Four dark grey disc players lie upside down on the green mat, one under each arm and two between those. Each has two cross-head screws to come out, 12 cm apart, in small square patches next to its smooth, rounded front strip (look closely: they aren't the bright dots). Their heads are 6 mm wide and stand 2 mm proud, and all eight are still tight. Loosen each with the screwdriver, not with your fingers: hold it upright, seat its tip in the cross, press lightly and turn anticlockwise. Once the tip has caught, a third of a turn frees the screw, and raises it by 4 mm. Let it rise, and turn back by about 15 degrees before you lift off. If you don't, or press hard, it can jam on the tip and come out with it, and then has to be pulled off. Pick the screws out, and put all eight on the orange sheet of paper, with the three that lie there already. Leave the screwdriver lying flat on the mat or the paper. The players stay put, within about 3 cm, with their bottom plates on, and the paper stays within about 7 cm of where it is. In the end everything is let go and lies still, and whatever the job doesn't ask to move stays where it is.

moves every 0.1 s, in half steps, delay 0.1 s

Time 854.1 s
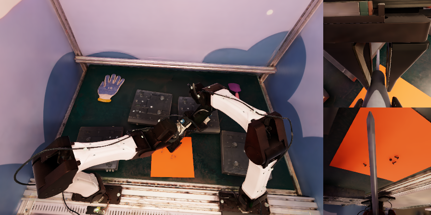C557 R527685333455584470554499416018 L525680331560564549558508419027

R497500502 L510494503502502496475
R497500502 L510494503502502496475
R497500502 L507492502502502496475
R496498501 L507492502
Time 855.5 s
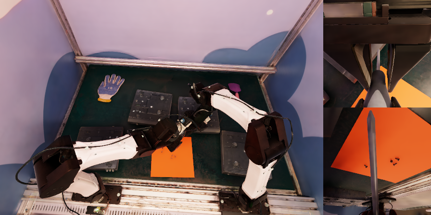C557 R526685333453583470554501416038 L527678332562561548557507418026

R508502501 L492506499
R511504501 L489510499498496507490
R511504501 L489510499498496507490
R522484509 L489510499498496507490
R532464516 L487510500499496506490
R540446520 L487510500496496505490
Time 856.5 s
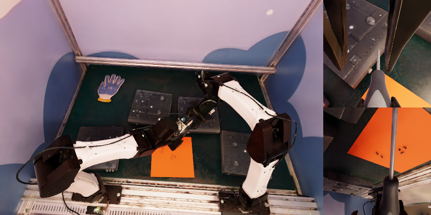C557 R533674339451584476553507415039 L526678333561562549558507419026

R615524479514478472494 L488502507490496507490
R619526481516476472494 L481496517481494512490
R619526484516474472500 L480488526475490514490
R619528487515472471500 L476482534471488515490
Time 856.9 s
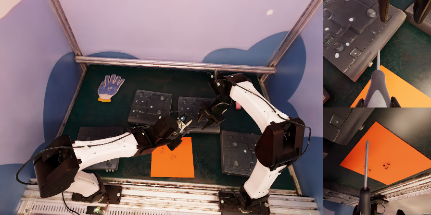C557 R548675338459589482559511420034 L524676335558567547560504420026

R619528487516472468500 L474498528467488520490
R617528485514472469500 L469514522465488524490
R589524485520442480500 L461516522461486528490
R559520488527412492500 L457512526456482531490
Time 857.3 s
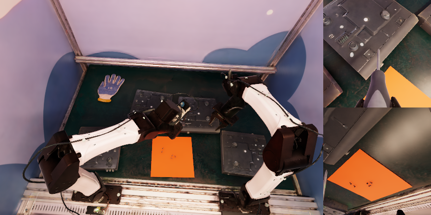C557 R562676338469594487569513429034 L522673341550576542566498425026

R564522488523416487492 L455508527458482530490
R586526487518436481492 L457510520460482530490
R605524490516454475500 L455516510462484529490
R618522493516464472500 L465522497458464515490
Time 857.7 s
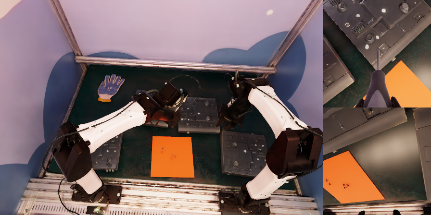C557 R571677337475596490588519456027 L518669349537587534573495432026

R616524494515466471500 L471524489457444500490
R615526492514468469500 L478526484456428489490
R615526495513468467493 L479516499460438498490
R615524495512468466493 L475508514466452508490
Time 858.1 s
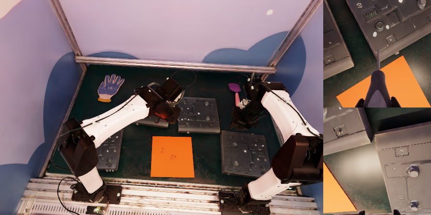C557 R585678337484599498594514468024 L515671348531591527588483457026

R608522496510470467500 L473504524469466516490
R586520494506476472500 L470510513475478517490
R559516495501482479500 L460514508471480525490
R536516495498486484500 L458514507469482529490
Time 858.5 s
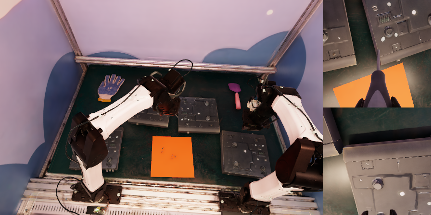C557 R597679338493600504597507478020 L513668353525594523594482472026

R525516493495492486500 L459510512469482529490
R523516490493494488500 L459518499474486525490
R521516489491496489500 L457520490475488524490
R521516489491498489500 L460520488478490524490
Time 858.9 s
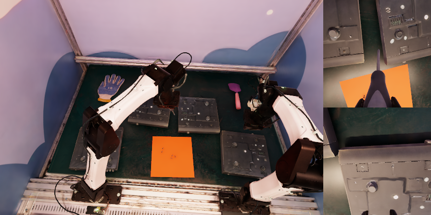C557 R598680338495600505598506481020 L511666357517597516597486480026

R518514491493498490500 L465516497481490522490
R512512493495500494500 L463518501481490522490
R508508497 L463518501481490522490
R504506499 L463518501483490523490
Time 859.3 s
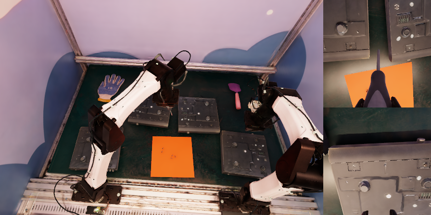C557 R600681337499600503598501482020 L510665359513598513598489484026

R501504502 L465518497483490521490
L467522490485494519490
R498504501 L469522486488496517490
L473522485489496516490
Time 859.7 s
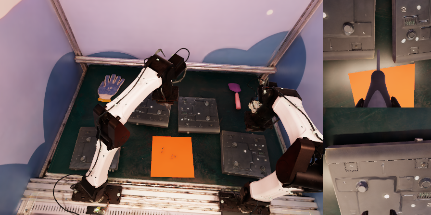C557 R600681337500600502598501482020 L508665360509599510599492487026

L477522490490498513490
L479522489490498513490
L479522489490498513490
L481520492491498512490
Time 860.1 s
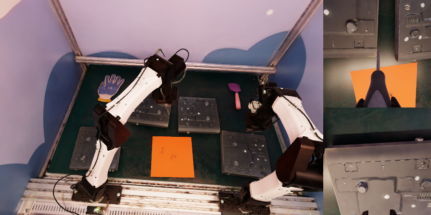C557 R600681337500600502598501482020 L507665360507599509599494488026

L486518495493498508490
L490512497495498506490
L496506498
hold
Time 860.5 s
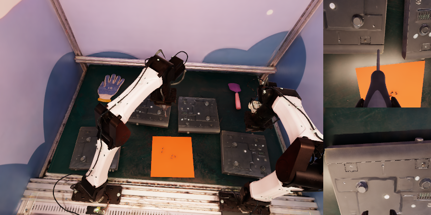C557 R600681337500600502598501482020 L505667359503600506599498489026

hold
L504492502
L504492502
L503494500
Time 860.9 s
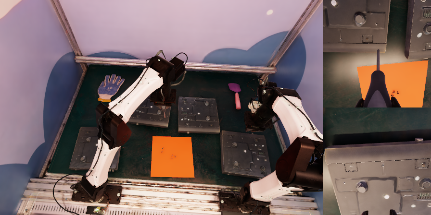C557 R600681337500600502598501482020 L505668359502600505599498489026

hold
hold
L494506505502512499490
L488514507501522502490
L485518509501528502490
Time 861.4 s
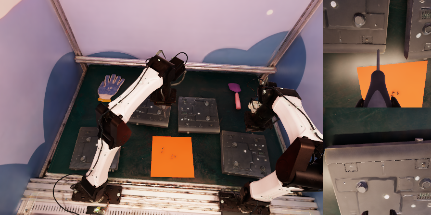C557 R600681337500600502598501482020 L504670359501600504599500487026

L487502510504522499490
L493488508509556498490
L498482504511590501490
L498480501512620503490
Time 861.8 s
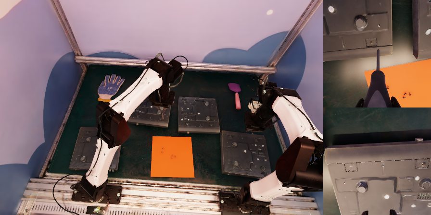C557 R600681337500600502598501482020 L503673360500600503594501467026

L497478500514634505490
L497478500512642506490
L497476500515646506490
L493478500512614503490
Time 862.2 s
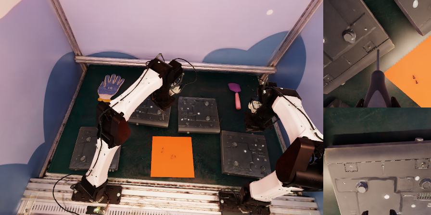C557 R600681337500600502598501482020 L504674360500600505556504417026

L490484503510580500490
L486486505509552498490
L486486508508538497490
L487486510508530497490
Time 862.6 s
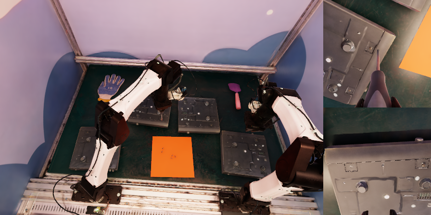C557 R600681337500600502598501482020 L502675360500600505526505404026

L492482506508522494490
L495480504508516494490
L497476500508510494490
L500472500508508494490
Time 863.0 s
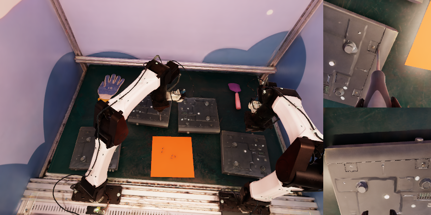C557 R600681337500600502598501482020 L501676361500600506519506402026

L499472498506506495490
L499474498505504494490
L499476498505502494490
L500484500504502495490
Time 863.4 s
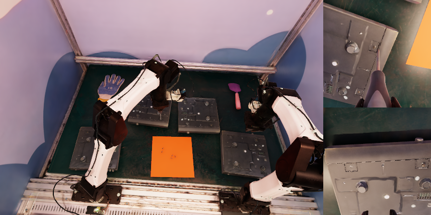C557 R600681337500600502598501482020 L501674361501600508517508402026

L500496500
L503506500
L504510499
L504506499
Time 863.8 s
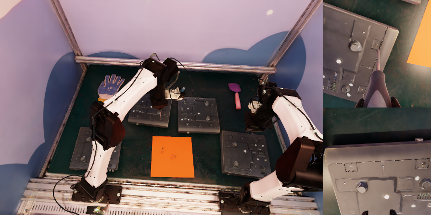C557 R600681337500600502598501482020 L500672361503600509516509402026

L503506500
L502506499
L502506499
L500506500
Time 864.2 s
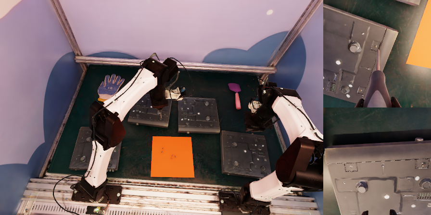C557 R600681337500600502598501482020 L501672361503600509516508402026

L500506500
L500504500
L500504500
L500504500
L500504500
L500504500
L500504500
L500504500
L500504500
L500504500
L500510503
L498514507
L496518508
L496520511
L497518512
L500512510
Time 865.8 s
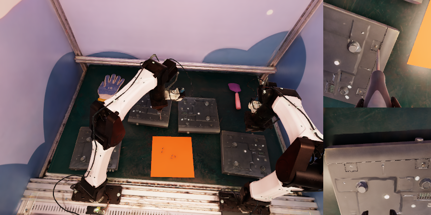C557 R600681337500600502598501482020 L500675361503600508517508402026

L500508507
L501506504
L501504502
hold
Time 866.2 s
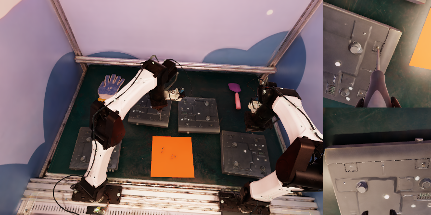C557 R600681337500600502598501482020 L500675362503600508517508402026

hold
hold
L500506503
L500510503498500501490
L498514501497500502490
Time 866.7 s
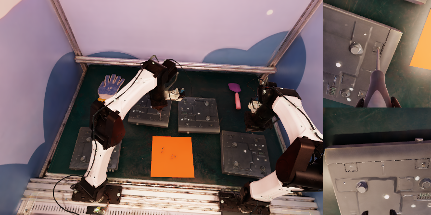C557 R600681337500600502598501482020 L500676362503600509517508402026

L500514503
L501514502497500502490
L501518502
L500500500500500500490
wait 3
L499500498501516502490
L498502497502532503490
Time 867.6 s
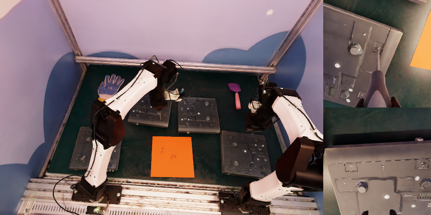C557 R600681337500600502598501482020 L500676362503600508515508401026

L498502497502546503490
L499500498504554505490
L499500498502558506490
L499500498502560506490
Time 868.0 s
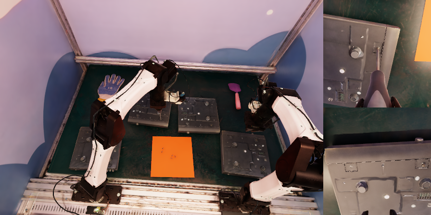C557 R600681337500600502598501482020 L500676362504600509493509401026

L500502497502560506490
L502504499502560506490
L500510497501540504490
L499514496498520504490
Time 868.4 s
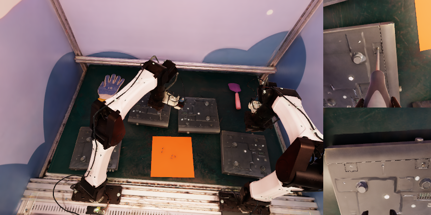C557 R600681337500600502598501482020 L500677362505600509466510406026

L498516497497498502490
L496516495496486501490
L496514495496476501490
L496512495496470501490
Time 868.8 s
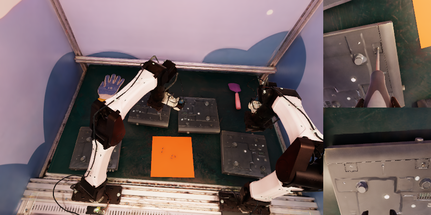C557 R600681337500600502598501482020 L500677362505599509467510406026

L498512494494466499490
L496512495494464499490
L496510495494462499490
L495510494494462499490
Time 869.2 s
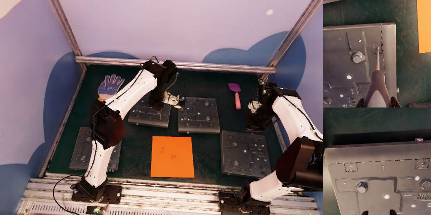C557 R600681337500600502598501482020 L500677362504600509479509403026

L495508494494460499490
L495506494494456499490
L495506494494466499490
L495504494496476501490
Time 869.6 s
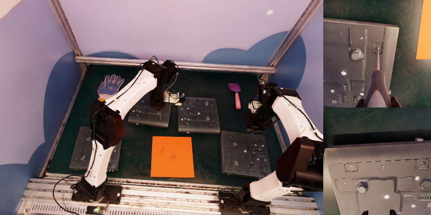C557 R600681337500600502598501482020 L500677362504600509495509400026

L495504494496484501490
L495502494497490502490
L500500500500500500490
hold
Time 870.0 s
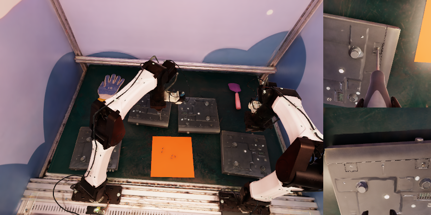C557 R600681337500600502598501482020 L500677362504600508501508400026

hold
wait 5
L500500500499482498490
L499498498498466497490
L499498498498452497490
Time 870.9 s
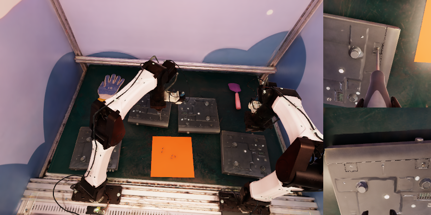C557 R600681337500600502598501482020 L500677362503600508505508400026

L499496498496444495490
L498496497498438494490
L498494497498436494490
L499492496498434494490
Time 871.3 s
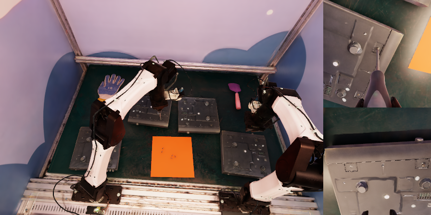C557 R600681337500600502598501482020 L500677362503600508530506405026

L499490496498434494490
L499490496498434494490
L499488496498434494490
L498486494498434494490
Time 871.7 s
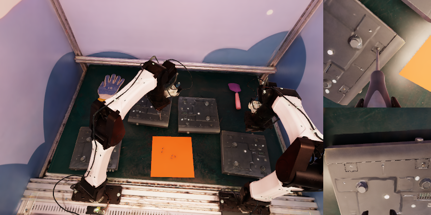C557 R600681337500600502598501482020 L500677362502600507556504417026

L498484494498434494490
L499480496498434494490
L501478494500434493490
L501476494501436494490
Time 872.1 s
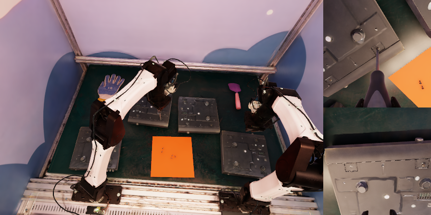C557 R600681337500600502598501482020 L499677362502600506578502437026

L501476494501436494490
L501478494501436494490
L499480496501434494490
L499478496501434494490
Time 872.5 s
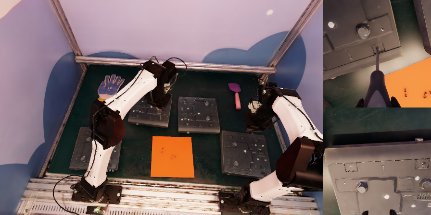C557 R600681337500600502598501482020 L499677362502600505591500459026

L499478496501434494490
L499476496501434494490
L499474496501434494490
L501474494501436494490
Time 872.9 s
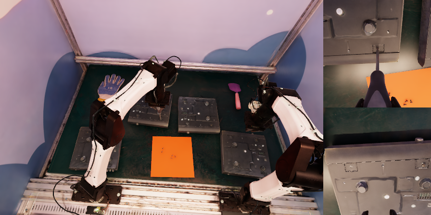C557 R600681337500600502598501482020 L499676362503600504600497491026

L501474494501438494490
L501474494501440494490
L502476493502440496490
L502476493502440496490
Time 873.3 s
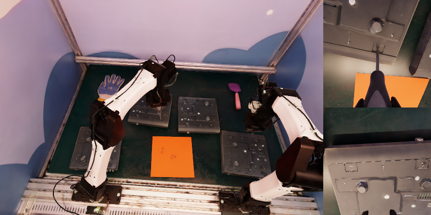C557 R600681337500600502598501482020 L499676362504600503598496519026

L504476495502440496490
L502476496503456498490
L502480496503472498490
L502482496504486499490
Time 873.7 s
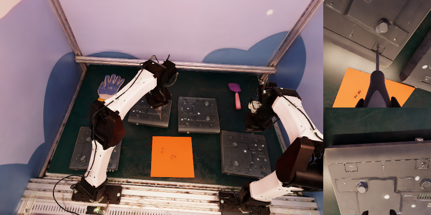C557 R600681337500600502598501482020 L499676362504600503592495539026

L502486496506492501490
L500500500500500500490
hold
hold
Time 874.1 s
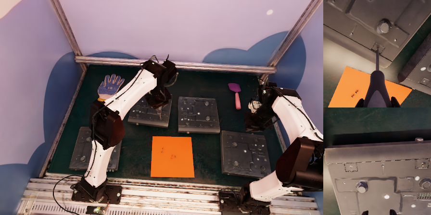C557 R600681337500600502598501482020 L499676362504600503591495542026

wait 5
L496514495495498504490
L494530492492498506490
L494530492492506506490
L494528492492512506490
L493528490493520508490
L493528490493522508490
L493528490493524508490
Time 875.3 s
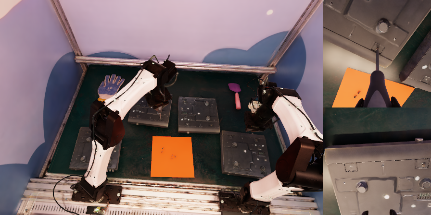C557 R600681337500600502598501482020 L499676362504600503593495536026

L491528492493526508490
L491528492493526508490
L491528492493526508490
L491528492493526508490
